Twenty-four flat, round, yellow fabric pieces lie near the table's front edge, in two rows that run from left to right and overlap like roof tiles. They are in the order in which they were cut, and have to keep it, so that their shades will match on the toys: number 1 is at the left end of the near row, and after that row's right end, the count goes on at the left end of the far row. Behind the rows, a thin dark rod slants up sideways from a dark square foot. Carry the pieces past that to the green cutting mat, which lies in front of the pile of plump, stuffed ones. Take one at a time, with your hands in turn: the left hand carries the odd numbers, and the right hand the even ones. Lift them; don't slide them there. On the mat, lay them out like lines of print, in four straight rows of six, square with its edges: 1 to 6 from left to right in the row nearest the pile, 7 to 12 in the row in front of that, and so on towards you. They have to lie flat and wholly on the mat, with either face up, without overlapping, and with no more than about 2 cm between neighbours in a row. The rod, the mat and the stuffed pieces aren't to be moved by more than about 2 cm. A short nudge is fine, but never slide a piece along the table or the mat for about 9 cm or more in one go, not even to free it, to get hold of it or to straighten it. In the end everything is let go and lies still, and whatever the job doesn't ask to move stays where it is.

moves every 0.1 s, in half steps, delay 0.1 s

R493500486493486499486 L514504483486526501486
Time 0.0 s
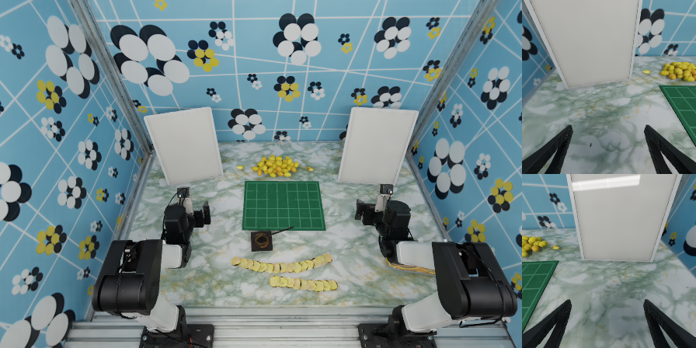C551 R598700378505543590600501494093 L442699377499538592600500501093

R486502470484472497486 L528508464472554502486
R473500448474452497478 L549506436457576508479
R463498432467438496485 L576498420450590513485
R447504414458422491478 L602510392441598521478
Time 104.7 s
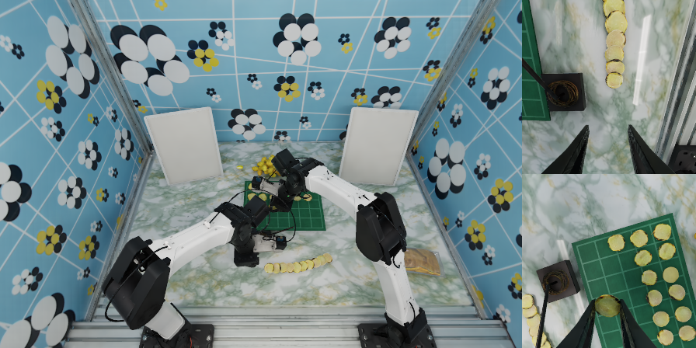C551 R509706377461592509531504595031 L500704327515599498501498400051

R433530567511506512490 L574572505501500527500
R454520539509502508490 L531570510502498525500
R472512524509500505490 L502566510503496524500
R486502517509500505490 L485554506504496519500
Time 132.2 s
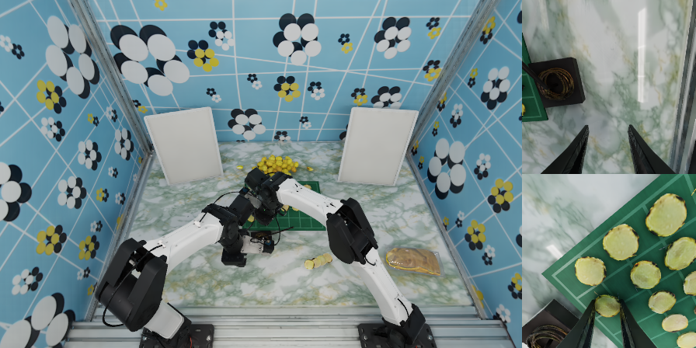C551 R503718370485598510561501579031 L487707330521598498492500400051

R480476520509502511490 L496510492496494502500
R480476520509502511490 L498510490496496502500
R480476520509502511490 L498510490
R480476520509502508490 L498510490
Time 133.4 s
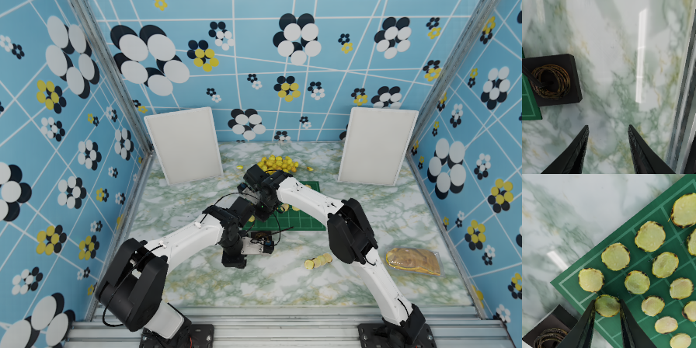C551 R501715373481597515562500579031 L487708329520598498495499400051

R503500497
hold
hold
hold
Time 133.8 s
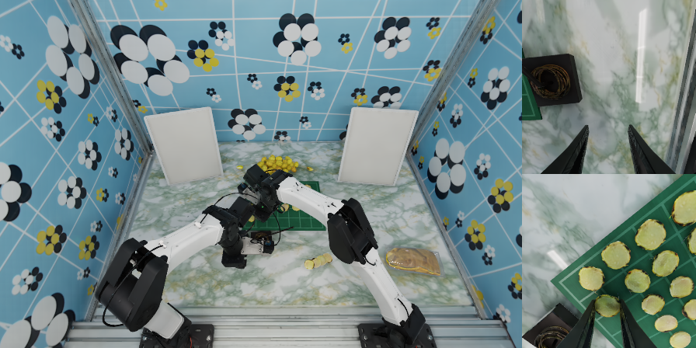C551 R501715373482597514562500579031 L487708329520598498495499400051

hold
R505500504 L509500492498498499500
R508500509 L520500486498494499500
R508502506 L533500476500488497500
R506500508 L542498475500484497500
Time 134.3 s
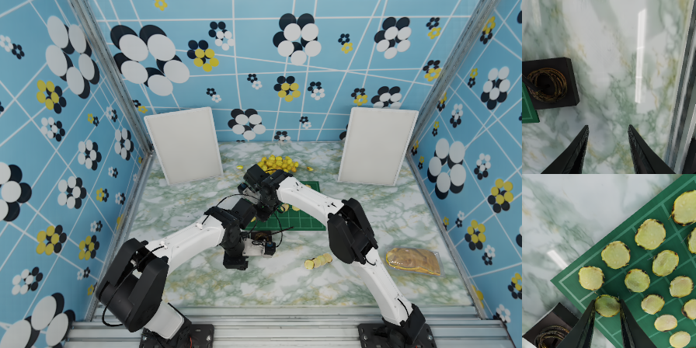C551 R501715373482597514562500579031 L489709327520598497495497400051

R506502505500500500514 L549496473503478497500
R503502503500500500511 L555492478504474495500
R500496503502500501508 L561494481505472497500
R500490503 L564494483505472497500
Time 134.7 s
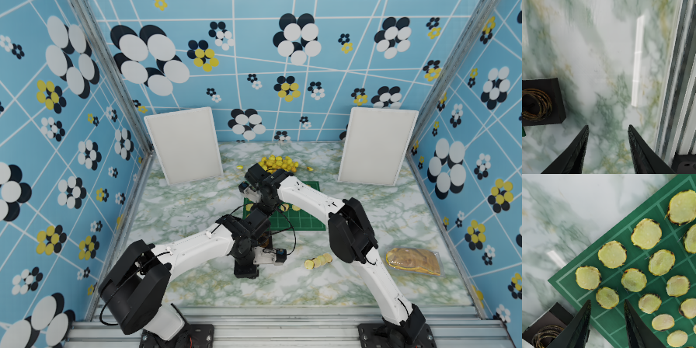C551 R502715374482597514562500579042 L498709320521598497502497400051

R499474504503500505500 L570494491504472498500
R496456507506500508500 L577494499503472500500
R521438512506492508500 L588494514504474501500
R544420519507482511500 L594492522506476502500
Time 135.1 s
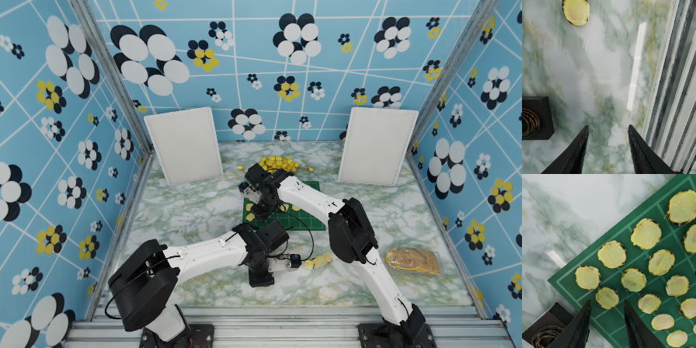C551 R502715374482597514561500579042 L508709316519598499510497401051

R593410521505474510509 L599492531505478504500
R631412519503466505509 L598494539502480507500
R662436500502460501505 L594496543501484511500
R670458484498454499500 L589498546500486516500
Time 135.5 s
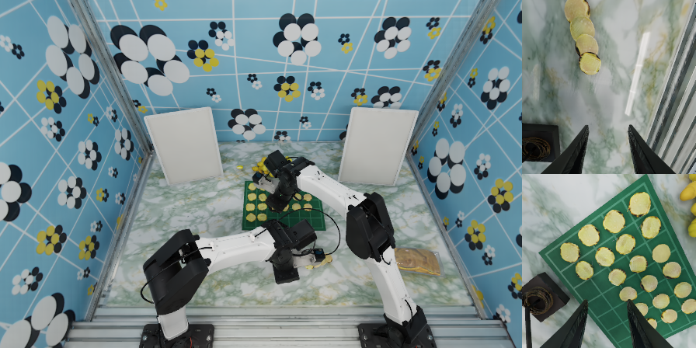C551 R521704380479597514554499584050 L526709321518598501517498401051

R671482461497452497500 L578506545499490520500
R664492455497450497500 L566514543498492524500
R660500441498454499500 L540528531497494526500
R654502436501456498500 L519538521495494527500
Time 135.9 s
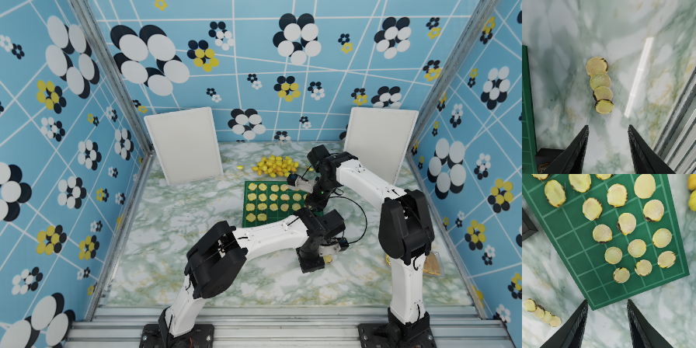C551 R552704375482598506539502592050 L542710329513599502520499402051

R643500424501460498500 L492546506495496527500
R630494424504462498500 L482548500495498525500
R596490432506466500500 L479540498497498519500
R573490441506470500500 L483532499500498516500
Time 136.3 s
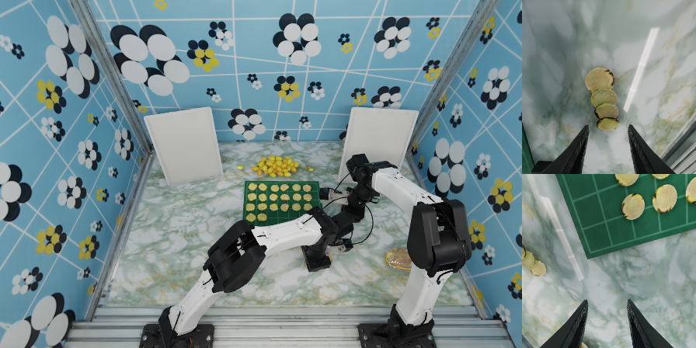C551 R579705363484599502526502597050 L542717329503600498521498402051

R536492460503478500500 L490520502501498511500
R512496473502484501500 L490518502501498508500
R499498483502490501500 L492514504501498508500
R497498485499494502500 L493510505502498507500
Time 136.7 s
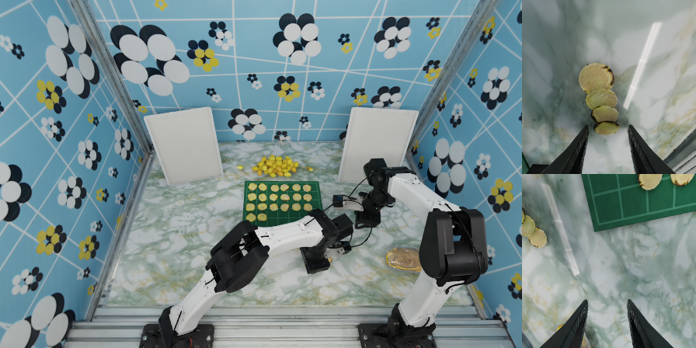C551 R582705361485599503520500598050 L541718329501600498521498402051

R497496485 L493510505502498507500
R496496486 L493510505502498507500
R496496486 L495508503
R496496489 L497504503
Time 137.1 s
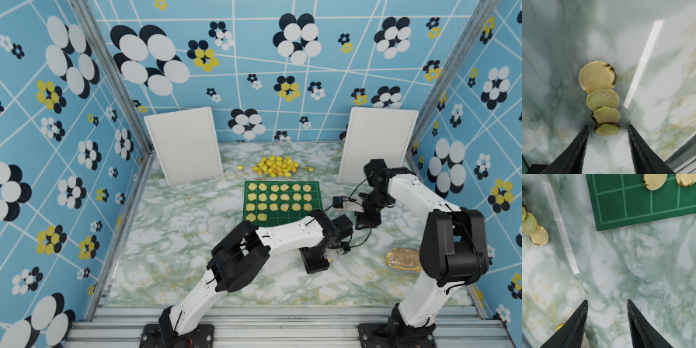C551 R582705360485599503518500598050 L540719329499600499522499402051

R498498493
R497500495
R497500495
R497500495
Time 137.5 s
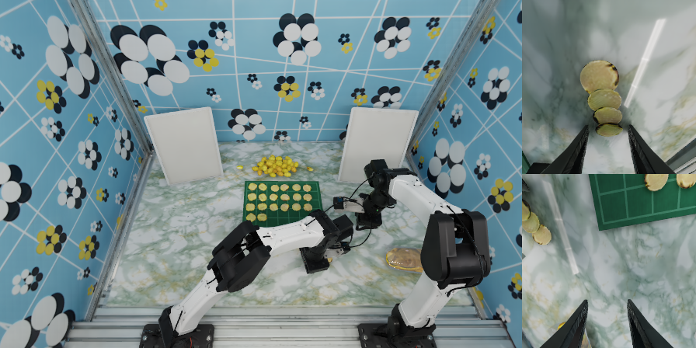C551 R582704359484599502518500598050 L540719329499600499522500402051

R497500497
hold
hold
hold
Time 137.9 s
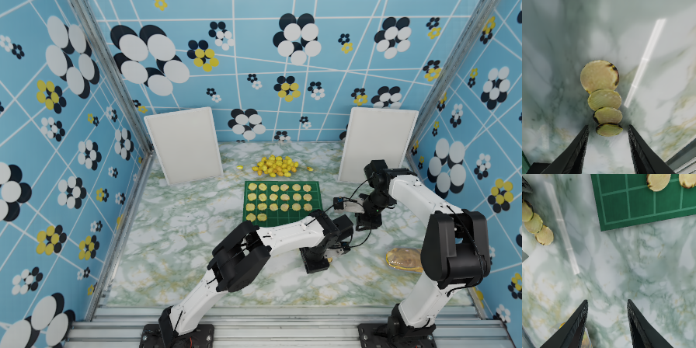C551 R582704359484599502518501598050 L540719329499600499522500402051

R500502500 L498500499500500500472
R500504500502498501500 L498500499498500499472
R500508497502496504500 L498500499498500499485
R500510497502496504500 L500498500498500499492
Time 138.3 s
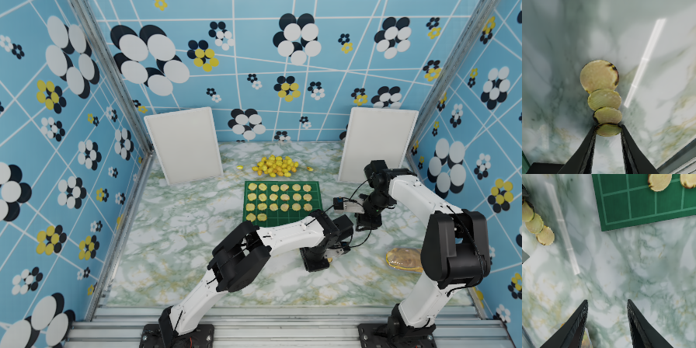C551 R581705358483599500517503599050 L540719329498600499522500402032

R500510500505494504500 L502484501500500494492
R500508503506492505500 L506470502502500491492
R496510499506490505500 L492440494502500488490
R493508496506488505500 L477410483503498484490
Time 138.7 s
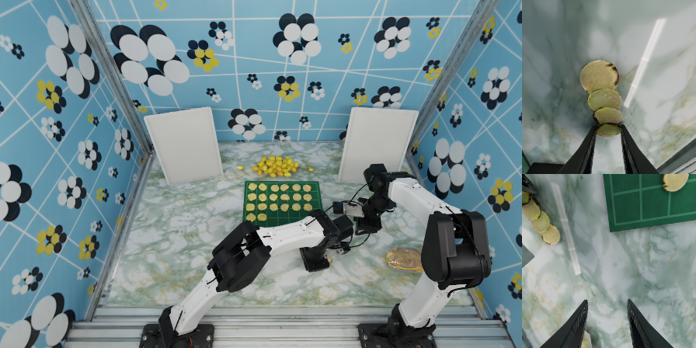C551 R581707356481598499513504599050 L540719329498600499522500402032

R485508490507486504500 L445366485505498481490
R480508486507484504500 L425330489507498477490
R467504477507478504500 L406328518506496474490
R457502474507474501500 L390348543504498477490
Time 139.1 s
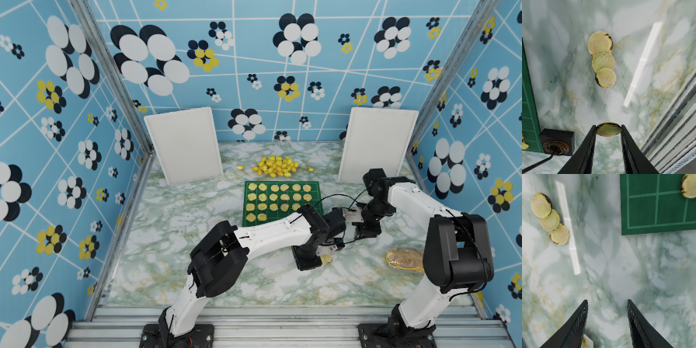C551 R578708352480598498506503600050 L530699328506600502524501403032

R443500465507470498500 L388392573501500483490
R433498459505470497500 L395424590499504489490
R424498454506470492500 L419460605498508493490
R421500454506472490500 L442472618499512492490
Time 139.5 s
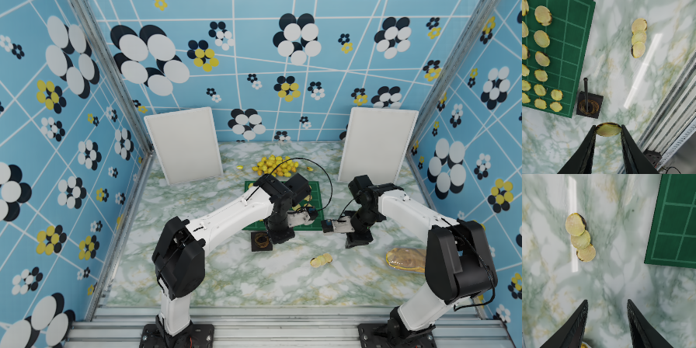C551 R566708343480598495487502599050 L511687343510599503532500405032

R421504457507478485500 L472512623500514494490
R421510460507484482500 L487550620497514500490
R429520469508492481500 L511586601496514502490
R436528477511496481500 L530602588497510503490
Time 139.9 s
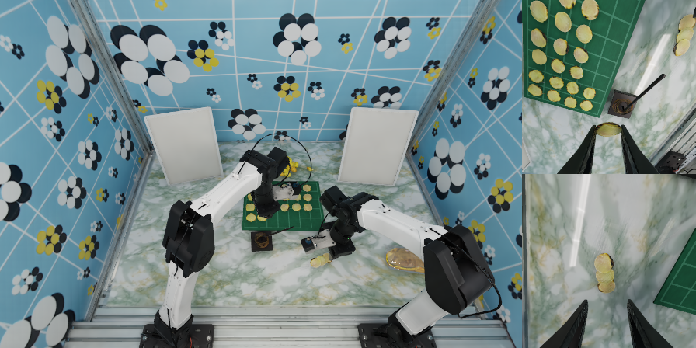C551 R551708333487599494470502595050 L506695365509600501532498405032

R455538494510502479500 L546592563500508503490
R471546504510504479500 L555578549504506501490
R487536515509506484500 L541548529507504501490
R495520522511506491500 L527528515507504501490
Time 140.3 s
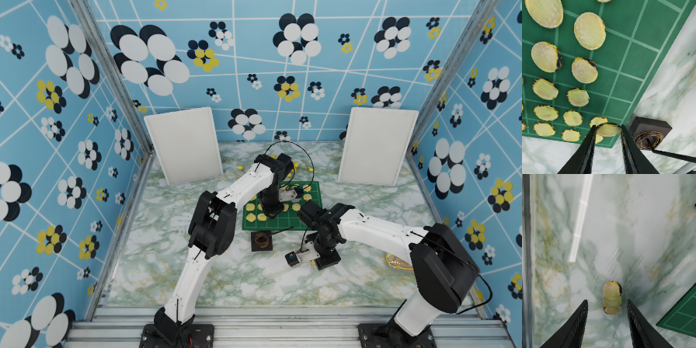C551 R544713329495600495467503594050 L511713372504600497529496404032

R499510523510506495500 L514512509507502501490
R500510521507506495500 L508510509506500500490
R504524514506504492500 L506508508
R508540509508504491500 L505506504
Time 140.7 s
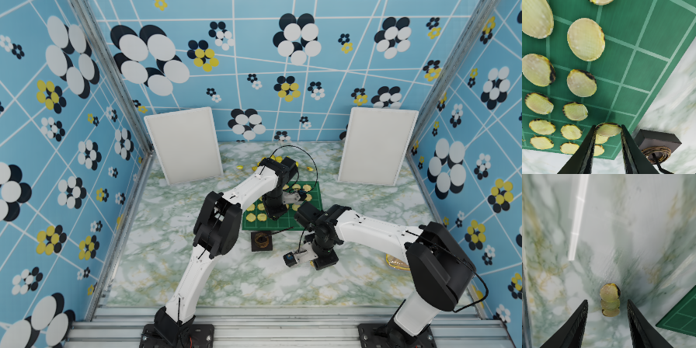C551 R544713330497600497468501595050 L512715372503600498529498404032

R509544502505502491500 L504504501
R511542499505502491500 L504502501
R505528504504502495500 L504500501
R502518507504502495500 L504500501
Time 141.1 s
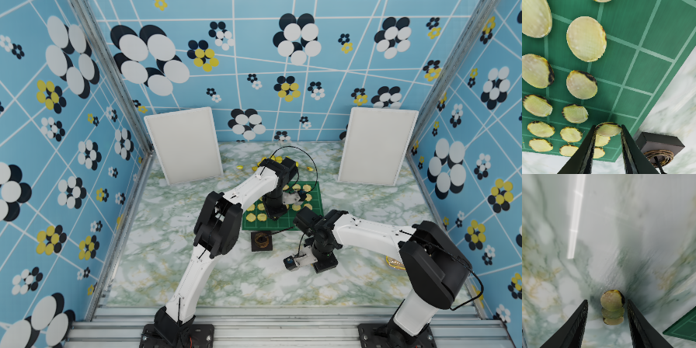C551 R546718329500600499468501595050 L512715373502600498529498404032

R501514508 L504498501
R502512507 L504498501
R503512505 L504496501
R502510504 L503496500
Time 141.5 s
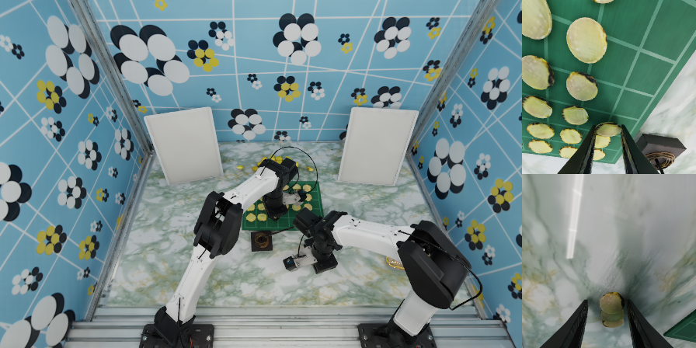C551 R546719330500600499469501595050 L513716373503600499529498404032

R502508504
R500506503
R502504501
hold
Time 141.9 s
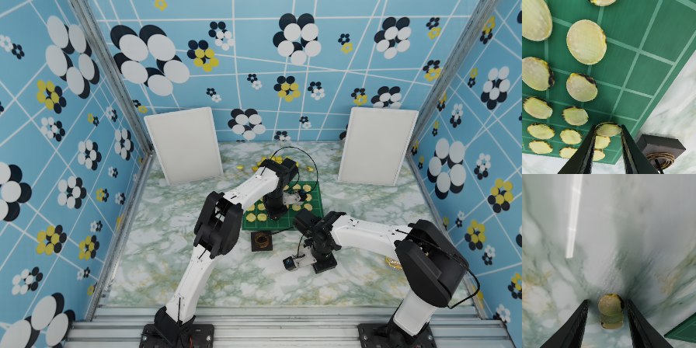C551 R546719330501600500469500595050 L513716373503600499529498404032

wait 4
R497502503500500500473 L500498500500500500514
R494500508500500500473 L500496500500500500510
R493496505499500502485 L502490501501500498507
R500500500500500500500 L500500500500500500500
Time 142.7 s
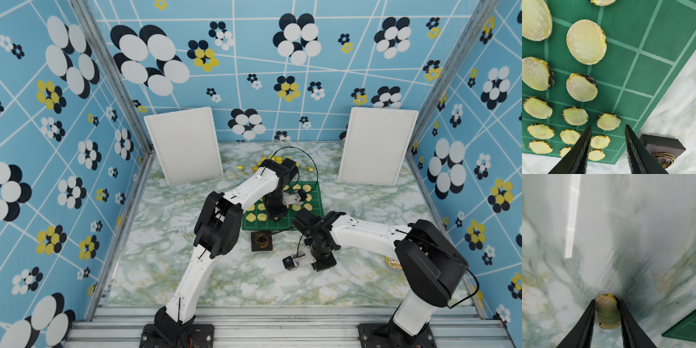C551 R545719331501600501469499595031 L513716373503600499529498404042

hold
hold
R501500498500500500514
hold
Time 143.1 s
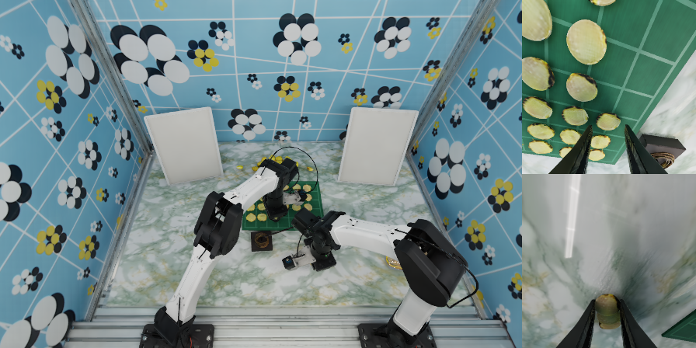C551 R545719331501600501469500595034 L513716373503600499529498404042

R501500498500500500496
R500500497500500500487
R501500498500500500492
hold
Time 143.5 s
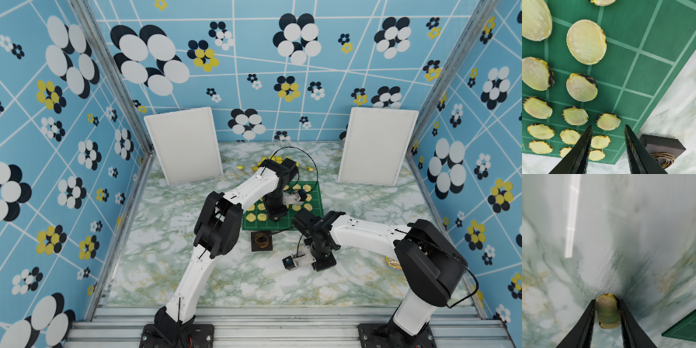C551 R545719331501600501469499595032 L513716373503600499529498404042

hold
R500500497497500500492 L500496500500500500509
R500500497496500502492 L500494500501500498509
R498496499496500502492 L503480503503500497506
R497494500 L503468505502500494500
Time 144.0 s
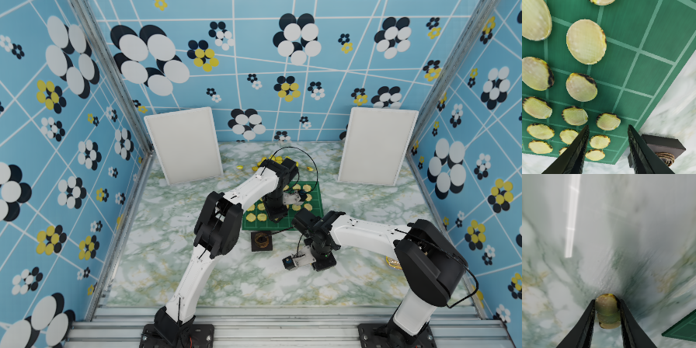C551 R545719331501600501469499595031 L513716372503600499529498404051

R490476505495500506490 L493442499505502488500
R487458510495500509490 L481418495508506481500
R500430521491496524490 L461394481509510474500
R521410531486492535490 L448380477513512466500
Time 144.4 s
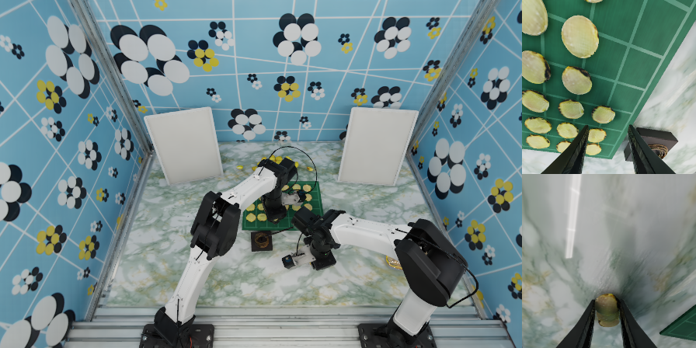C551 R545716333497600498470501595031 L508708368508600498528496404051

R528396557483492545490 L442382472515514463500
R516386577483488551490 L443392465514516462500
R482404602487488547490 L454406456513518463500
R462434610485488540490 L460414451513520463500
